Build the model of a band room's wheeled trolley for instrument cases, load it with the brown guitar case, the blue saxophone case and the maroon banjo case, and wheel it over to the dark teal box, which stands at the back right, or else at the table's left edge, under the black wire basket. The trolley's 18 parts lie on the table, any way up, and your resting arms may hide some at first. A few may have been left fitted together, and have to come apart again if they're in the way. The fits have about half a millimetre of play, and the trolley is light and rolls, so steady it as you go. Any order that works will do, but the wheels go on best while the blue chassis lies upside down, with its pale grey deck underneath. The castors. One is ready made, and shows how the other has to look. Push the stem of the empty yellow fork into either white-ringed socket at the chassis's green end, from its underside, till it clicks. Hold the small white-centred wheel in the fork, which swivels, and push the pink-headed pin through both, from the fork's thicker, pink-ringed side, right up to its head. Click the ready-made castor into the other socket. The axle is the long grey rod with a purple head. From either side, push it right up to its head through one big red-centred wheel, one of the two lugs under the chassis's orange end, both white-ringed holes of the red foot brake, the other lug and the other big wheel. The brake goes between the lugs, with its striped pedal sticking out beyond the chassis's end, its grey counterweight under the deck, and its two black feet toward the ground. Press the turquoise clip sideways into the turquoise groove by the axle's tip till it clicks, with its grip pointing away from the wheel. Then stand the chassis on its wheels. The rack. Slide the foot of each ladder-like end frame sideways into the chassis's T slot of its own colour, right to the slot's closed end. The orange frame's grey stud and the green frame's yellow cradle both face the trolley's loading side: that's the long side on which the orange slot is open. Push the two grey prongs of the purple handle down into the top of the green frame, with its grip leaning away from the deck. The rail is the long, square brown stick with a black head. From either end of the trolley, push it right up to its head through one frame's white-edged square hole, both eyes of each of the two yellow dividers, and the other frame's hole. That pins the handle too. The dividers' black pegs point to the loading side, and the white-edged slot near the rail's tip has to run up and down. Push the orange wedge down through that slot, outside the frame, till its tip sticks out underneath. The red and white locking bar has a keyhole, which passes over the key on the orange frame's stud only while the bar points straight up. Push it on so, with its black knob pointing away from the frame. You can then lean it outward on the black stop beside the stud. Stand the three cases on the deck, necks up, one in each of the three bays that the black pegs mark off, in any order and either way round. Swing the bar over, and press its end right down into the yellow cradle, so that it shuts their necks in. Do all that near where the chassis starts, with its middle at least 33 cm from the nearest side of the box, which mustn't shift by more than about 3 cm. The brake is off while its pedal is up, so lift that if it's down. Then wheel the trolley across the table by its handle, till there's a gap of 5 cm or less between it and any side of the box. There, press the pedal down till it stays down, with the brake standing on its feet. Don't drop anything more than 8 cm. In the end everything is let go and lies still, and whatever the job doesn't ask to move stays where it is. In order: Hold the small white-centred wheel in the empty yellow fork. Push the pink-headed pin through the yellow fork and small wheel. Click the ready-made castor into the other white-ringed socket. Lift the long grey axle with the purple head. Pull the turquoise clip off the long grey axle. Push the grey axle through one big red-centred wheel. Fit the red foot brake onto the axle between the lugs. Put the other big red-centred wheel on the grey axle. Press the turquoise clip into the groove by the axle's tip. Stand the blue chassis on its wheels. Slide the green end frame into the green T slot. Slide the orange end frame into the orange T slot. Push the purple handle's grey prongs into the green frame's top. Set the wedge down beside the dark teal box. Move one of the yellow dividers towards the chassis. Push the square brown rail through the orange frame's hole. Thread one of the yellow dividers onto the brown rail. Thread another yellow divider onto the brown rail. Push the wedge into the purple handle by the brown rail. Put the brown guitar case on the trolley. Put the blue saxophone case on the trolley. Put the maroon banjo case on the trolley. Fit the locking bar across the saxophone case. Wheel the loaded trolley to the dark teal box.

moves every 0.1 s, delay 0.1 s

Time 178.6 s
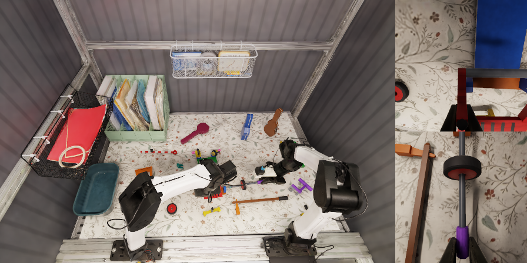C551 R572714342449585490483501598013 L504705327487597519598510516008

L505498501504497503493
L501499502504498503493
L500501502503499503493
L501502501503499503493
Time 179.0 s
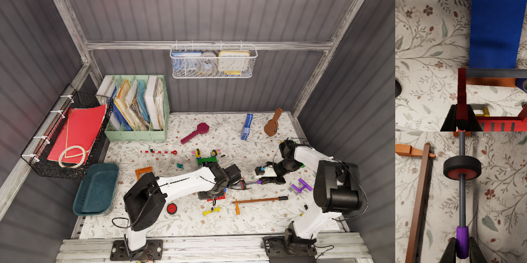C551 R572714342448585490483501598013 L506706326486597520598510517008

L501504501503499503493
L501506500503500503493
L499504501503500503493
L498502501503499503493
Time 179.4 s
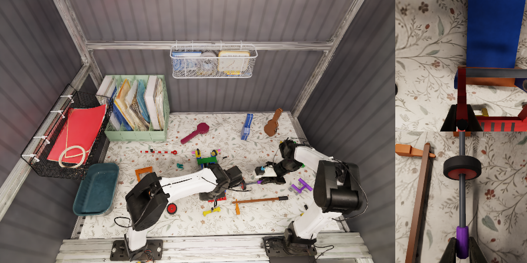C551 R572714342448585490483501598013 L507708325486597520598510517008

L497500502503499503493
L496500502503499503493
L496500502503499504493
L496500502503499504493
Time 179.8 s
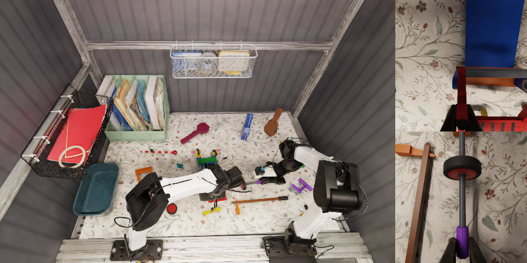C551 R572714342448585490483501598013 L508708325487597521598510517008

L496500502502499503493
L497499501
L497498501
L498498500
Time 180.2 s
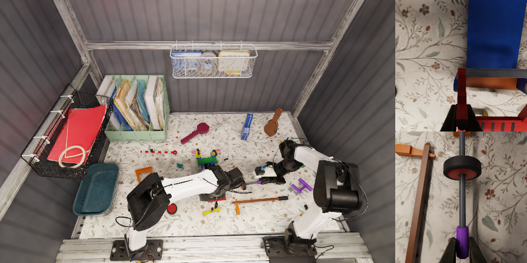C551 R572714342448585490483501598013 L507709326484596523598512518008

L499498500
hold
L501498500
L502498501
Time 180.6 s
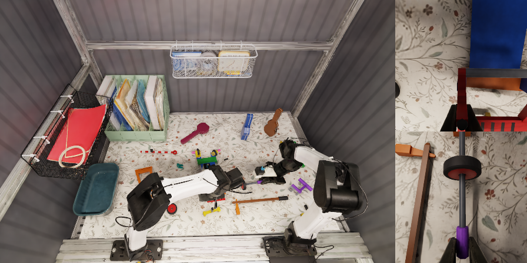C551 R572714342448585490483501598013 L506708325483596522598513518008

L502498501
L502498501
L502499501
hold
hold
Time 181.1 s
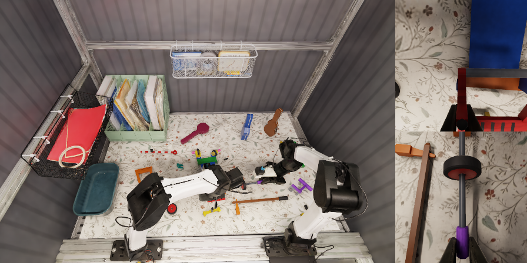C551 R572714342448585490483501598013 L507708326484596523598513518008

hold
L502501501
L503502501501501498493
L503505501
L502507500
L500509500
L499511499
L497512498
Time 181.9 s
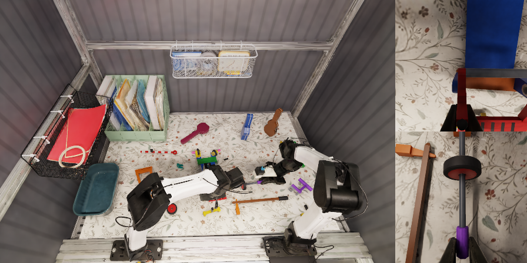C551 R572714342448585490483501598013 L508709326485596524598510518008

L496513498499501501493
L496511497
L497509498
L499508498
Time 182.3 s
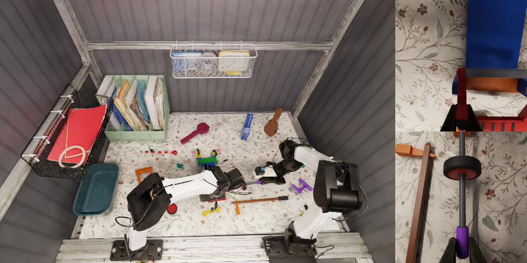C551 R572714342449585490483502598013 L508710326485596524598510518008

L499508498
L500508498
L501507499
L504507500
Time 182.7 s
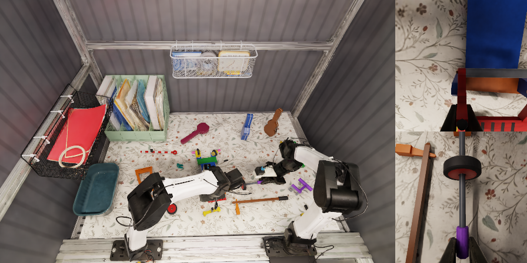C551 R572714342449585490483502598013 L507711326485596523598511518008

L507507501500501498493
L507505501
L505505500
L502507498
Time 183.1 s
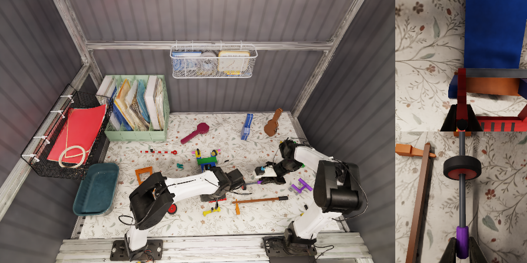C551 R572714342449585490483502598013 L508712326485596523598511518008

L502507498
L501507498
L500506498
L500505498
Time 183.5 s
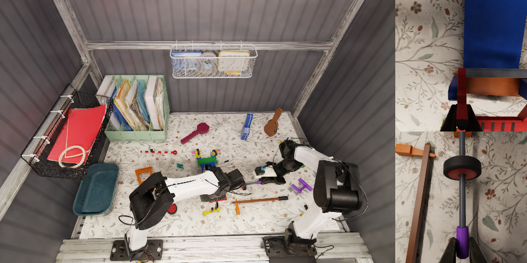C551 R572714342449585490483502598013 L509712327486596524598510518008

L500505497
L500505497
L500504497
L500502498
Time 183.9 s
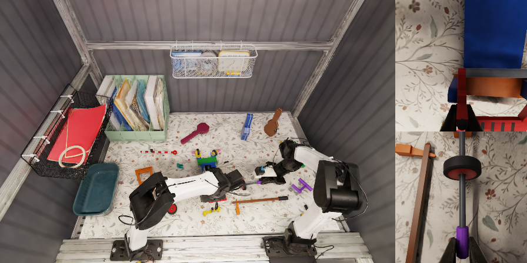C551 R572714342449585490483502598013 L508713326486596524598510518008

L500500498
L500499498
L500498498
L500498499
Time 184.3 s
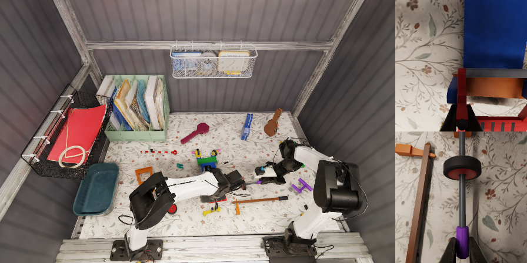C551 R572714342449585490483502598013 L509714326486596523598510517008

hold
L500498499
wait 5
L501499501500500498493
L503500501501499497493
L503502501501499497493
L503503502501499496493
L503504503501499496493
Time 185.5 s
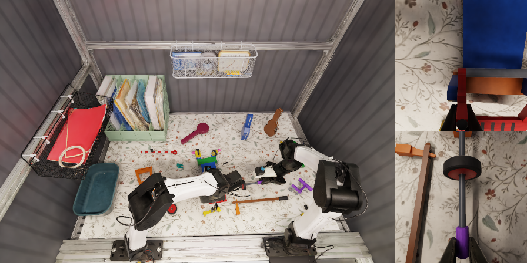C551 R572714342449585490483502598013 L509714325488597523598508517008

L503504503502498496493
L503503504502498496493
L503504504502498495493
L503503504502498495493
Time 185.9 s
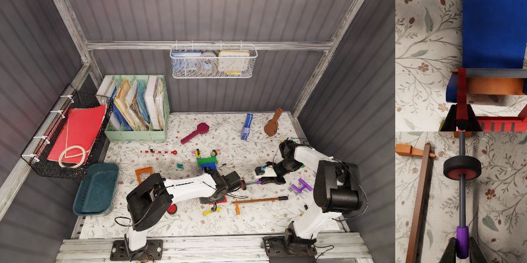C551 R572714342449585490483502598013 L509715325490597523598506517008

L503503505502498495493
L502503504501498496493
L501504504501498496493
L501503504501498497493
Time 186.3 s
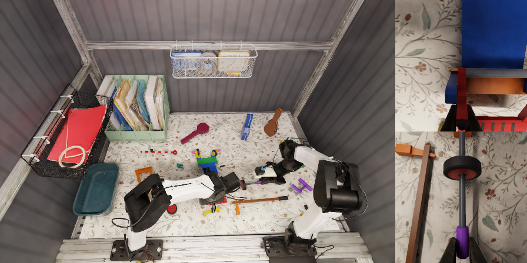C551 R572714342449585490483502598013 L509716324493597524598503517008

L501502504501498498493
L501501505
L501501505
L501501505
L501501505
L501501505
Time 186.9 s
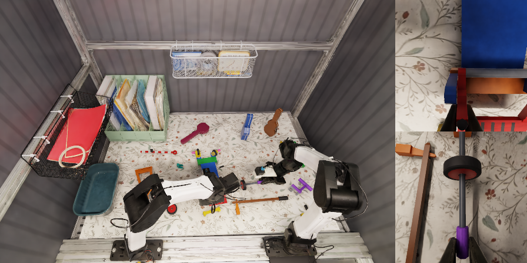C551 R572714342449585490483502598013 L509716324494597524598502517008

L501501504
L501501502
hold
hold
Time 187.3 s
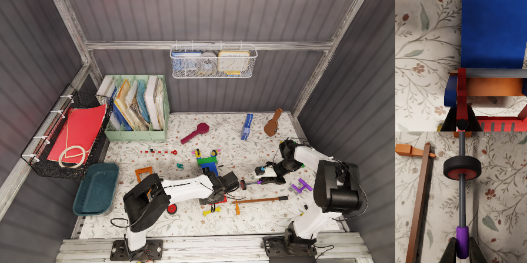C551 R572714342449585490483502598013 L509716325495597524598501518008

R500499500
R500497500500499499490
R498497501
R497496503501499499490
R497496504
R496496503
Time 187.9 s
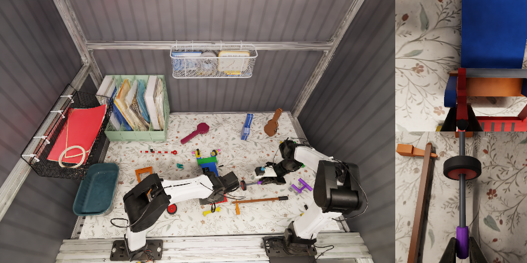C551 R572714341449585489482502598013 L509716325495597524598500519008

R496496503
R497496504
R498496504
R499496504
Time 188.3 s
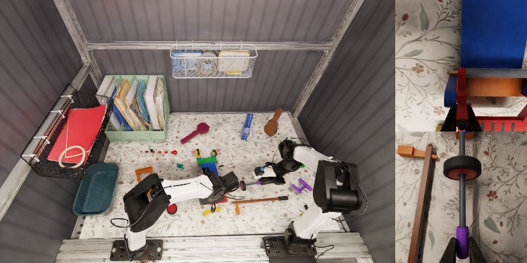C551 R571714341449585488482503598013 L509716325495597524598500519008

R499496504
R499496504
R499496504
R499496504
R500497504
R500499502
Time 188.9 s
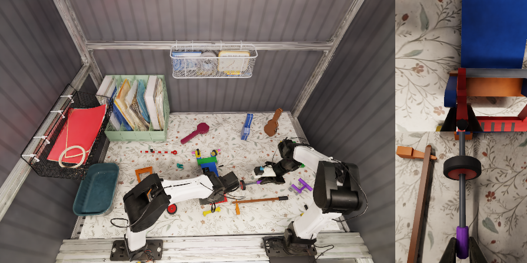C551 R571713342449586490482502598013 L509716325495597524598500519008

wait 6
R499500500
R498501501
R497501500
R496501500
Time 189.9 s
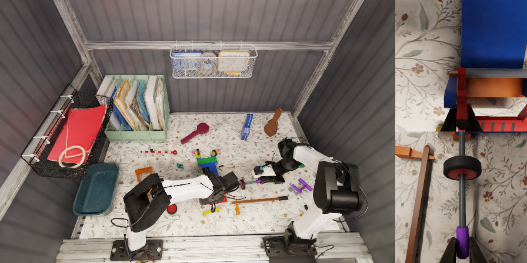C551 R571713342450586490482501598013 L509717325495597524598501519008

R496501499
R496501499
R495501498
R495501498499499501490
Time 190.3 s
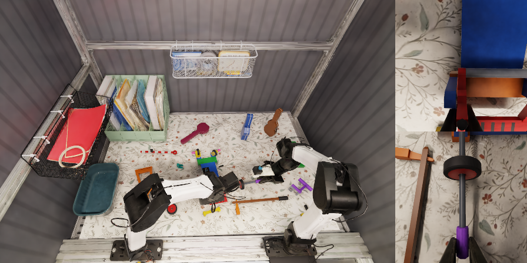C551 R569713342450586490482501598013 L509716325495597524598501519008

R496502498
R497502498
R498502498
R498501498
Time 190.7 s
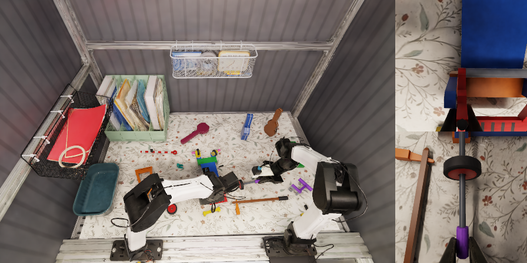C551 R569713342450586490481501598013 L509716325495597524598501519008

R498501498
R498501498
R498501498
R498501498
R498501498
R498501498
R499501499
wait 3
L500500501
L499501502501500499493
L500501502
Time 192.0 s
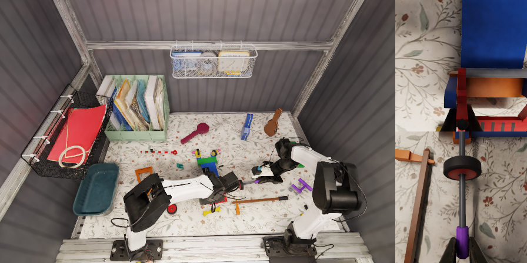C551 R569713342450586489481501598013 L509716325495597524598501519008

hold
hold
hold
hold
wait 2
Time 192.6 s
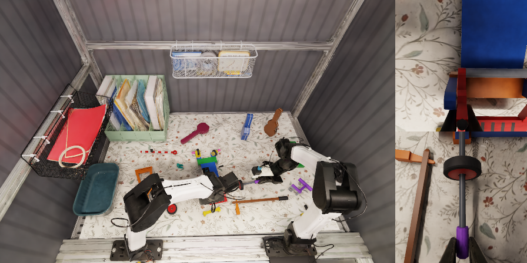C551 R569713342450586489481501598013 L509717326495597525598500519008

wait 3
R498500500
R496500500500501500490
R494500500
R492500499
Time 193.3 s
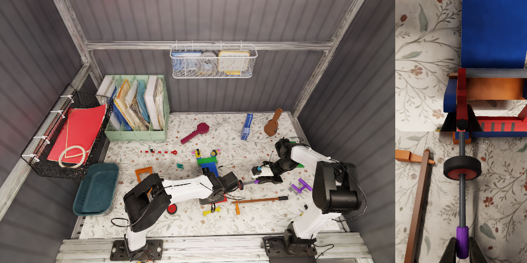C551 R568713342449586489481501598013 L509717326495597525598500519008

R491500500
R491499500
R489499501502502499490
R485499501
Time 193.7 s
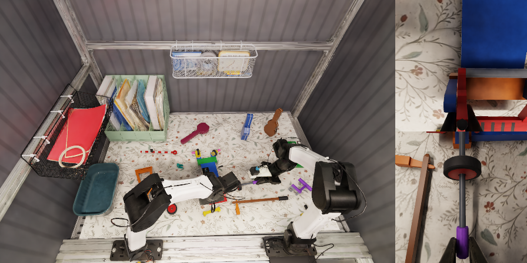C551 R566714341449585488482503598013 L509717326495597525598500519008

R479498501502502499490
R477497501503501499490
R479497501503502498490
R482496501504502498490
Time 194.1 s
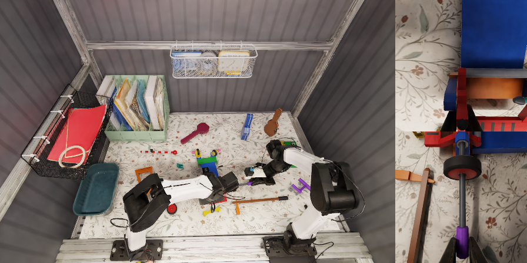C551 R558714340448584487481504598013 L509717326495597525598500519008

R485496502504502498490
R492497503504502498490
R494497503504502498490
R495497503504501498490
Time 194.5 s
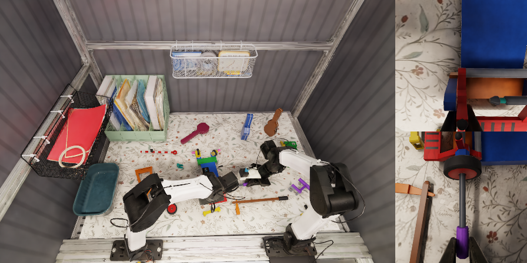C551 R554714339448584487482504598013 L509717326495597525598500519008

R493496503505500498490
R493496502505499498490
R493497501505499498490
R494497501504499498490
